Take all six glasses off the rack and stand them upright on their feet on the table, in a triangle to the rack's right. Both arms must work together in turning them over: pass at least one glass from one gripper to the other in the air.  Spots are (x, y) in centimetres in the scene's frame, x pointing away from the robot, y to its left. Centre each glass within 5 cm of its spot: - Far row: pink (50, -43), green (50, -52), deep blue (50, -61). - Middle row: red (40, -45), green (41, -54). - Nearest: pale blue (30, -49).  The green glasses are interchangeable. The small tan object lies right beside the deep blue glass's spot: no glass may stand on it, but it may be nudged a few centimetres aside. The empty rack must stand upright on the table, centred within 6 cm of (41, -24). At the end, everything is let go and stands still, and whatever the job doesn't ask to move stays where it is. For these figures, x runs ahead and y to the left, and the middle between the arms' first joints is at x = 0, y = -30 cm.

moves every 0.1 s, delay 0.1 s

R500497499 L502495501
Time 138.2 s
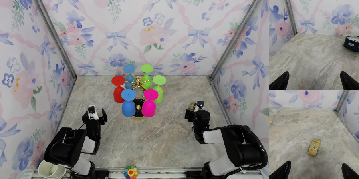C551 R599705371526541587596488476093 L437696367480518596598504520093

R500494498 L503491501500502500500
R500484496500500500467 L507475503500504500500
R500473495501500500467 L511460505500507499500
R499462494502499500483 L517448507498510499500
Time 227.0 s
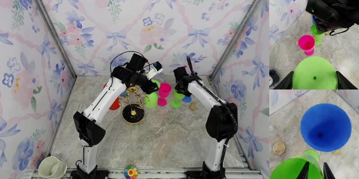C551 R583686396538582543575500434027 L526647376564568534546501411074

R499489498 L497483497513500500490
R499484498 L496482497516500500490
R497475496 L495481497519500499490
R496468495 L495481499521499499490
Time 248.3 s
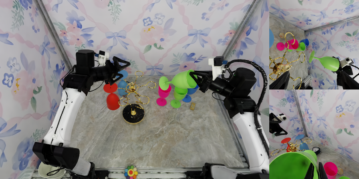C551 R565620367431517571573519566010 L488618375578536552549414486092

R528584506468508480490 L482531513509499540500
R528586507470510478490 L482530513508500539500
R529583508472511476490 L481530513507501539500
R529579510476511475491 L481530512506502539500
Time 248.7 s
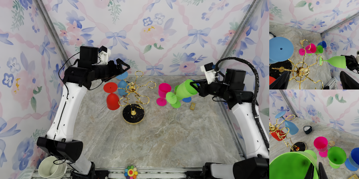C551 R574646372447553566584522550010 L484622378562553558575439474092

R529575512479512475490 L479528512506503540500
R524569511484510477491 L479527512506504540500
R522565510487509478491 L479526513505505540500
R518559506490507483491 L483531517503504536500
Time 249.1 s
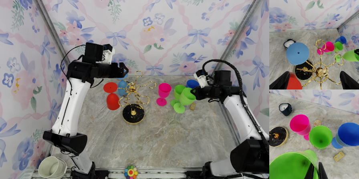C551 R582668376471576558593509536010 L480626381544565562590473465092

R514551507493506487491 L487534521502504531500
R508534505497503493491 L492539523499502523500
R503520504500501497491 L497539526498500515500
R499510502 L501536524497499509500
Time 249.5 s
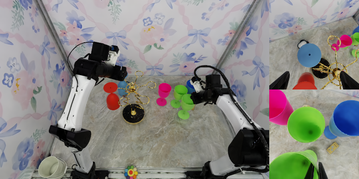C551 R586680377484583553595500530010 L479632385532572562591496459092

R497507500 L503531523498498505500
R495506499 L503521518499498503500
R494506498500498502491 L502514514499497502500
R494506497500498503491 L502510511499497501500
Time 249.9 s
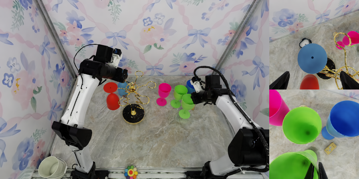C551 R587680378485583554596498529010 L479637388529573562591499458092

R494506497500498503491 L502511510499497501500
R495506497500498503491 L501511510499497501500
R494506497499498503491 L501512509498497501500
R494505497499498503491 L501511508498497501500
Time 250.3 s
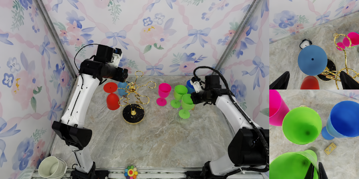C551 R587680378485583554596498529010 L479637389529572562591499458092

R495505497499498503491 L501511508498497501500
R495505497499498503491 L501511508498497501500
R494505497499498503491 L501511508498497501500
R494505497499498503491 L500511507497497501500
R494505497499498503491 L500511507497497501500
R494505497499498503491 L500510506497498501500
R494505497499498503491 L500508505498498501500
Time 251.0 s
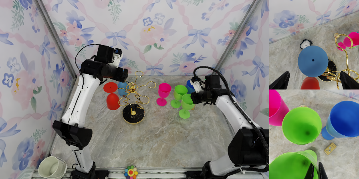C551 R587680378486583554596497529010 L479638390528573562591500458092

R495505497499498503491 L500506504
R495504497500498503491 L500506504
R496502498500498503491 L500506504
R496500499 L500506504
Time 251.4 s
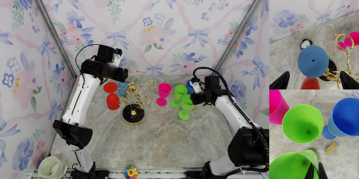C551 R586682378484583553595499530010 L479639390528573562591500459092

R497499500 L501506504
R497499500 L500506504
R498499500 L500506504
R498499500 L500505504
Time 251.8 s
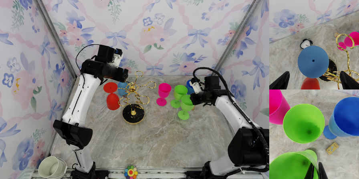C551 R586682378484583553595499530010 L479639390528573562591500459092

R498499500 L500505504
R498499500 L500505504
R498499500 L500505504
R498499500 L500504503
L500504503
L500504503
L500504503
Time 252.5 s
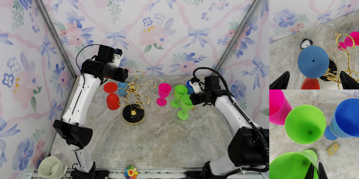C551 R585682378482583553595501531010 L479639390528573562591500459092

L500504503
L500504503
L500504503
L500504503
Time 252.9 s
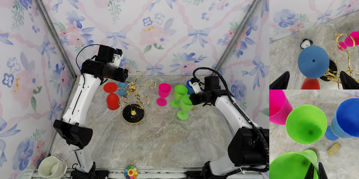C551 R585682378482583553595501532010 L479640390527574562591500459092

L500502502
hold
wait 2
R500500499 L501501503
R500501498501500501491 L502503504
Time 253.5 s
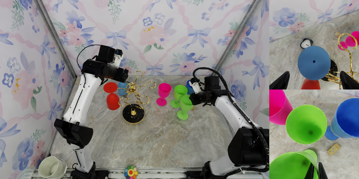C551 R585682378482583553595501532010 L479640391527574561591500460092

R500502497502500502491 L504509509
R499502497503500504491 L505513513
R500497498504500503491 L506517516
R501493501504501503491 L506523517
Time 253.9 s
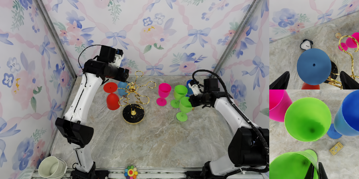C551 R585686376479583552595503532010 L480642393527574562592500460092

R501492502504501502491 L506521515
R501494502503501502491 L504516512
R501496501 L503509508
R501496500 L501505504
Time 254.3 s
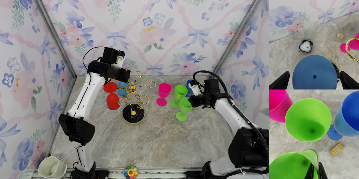C551 R584686376479582554594503533010 L482647397527574562592500460092

R501496500 L501505502500500500473
R501497500 L501506501499500500473
R501496500 L500507501499500500485
R501495501 L500507501499500500492
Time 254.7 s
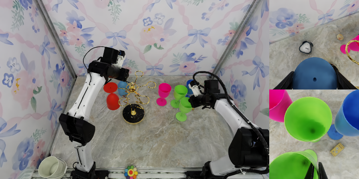C551 R584686376478582554594503533010 L482647397527573562592500460073

R501495501502501500519 L500507501499500500492
R501495501502501501519 L500507500498500500492
R501495501502501501515 L498502499498499498490
R501495500 L496498498498499497490
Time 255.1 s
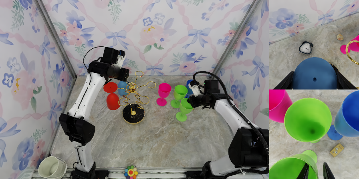C551 R584686377478581554594503533027 L482647398527573563592500460073

R502493499 L495491495498499495490
R502491499 L495484492499500493490
R502486498 L494483493499501489490
R502481498 L494486494499501486490
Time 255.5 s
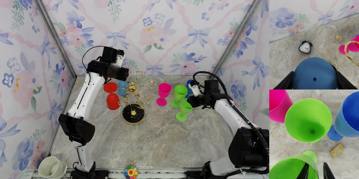C551 R584686377478581555594503533027 L481645397529573562592496461073

R503473496 L495486492499502484490
R504466495 L497484490500503483490
R506461488504501501532 L502481488501503485490
R508461481505501502532 L505480488502503487490
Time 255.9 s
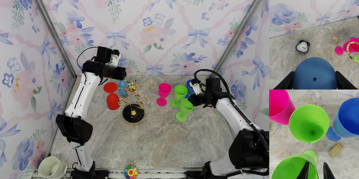C551 R585680376478580556595503532042 L478646397537572559591483463073

R512462469507501503517 L509481488503503490490
R514465463508500504500 L510483487504503493490
R512474461506500504500 L509483488504502495490
R509482464504499505500 L507483490504502496490
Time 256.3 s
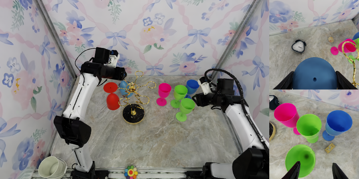C551 R590666367478571567595501530059 L480646395541570558590479463073

R504491473502498504500 L506483491504502496490
R502497479500498504500 L504484492504502497490
R499501486498498503500 L502484493504502497490
R498503491497498502500 L502484493504502497490
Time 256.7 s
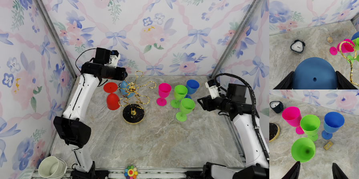C551 R592662362476567570595502531059 L481645395541570558590478463073

R498504494497498501500 L502484493504502497490
R498504494497499501500 L502484493504502497490
R499504495 L502484493504502497490
R499504495497500501500 L502484493504502497490
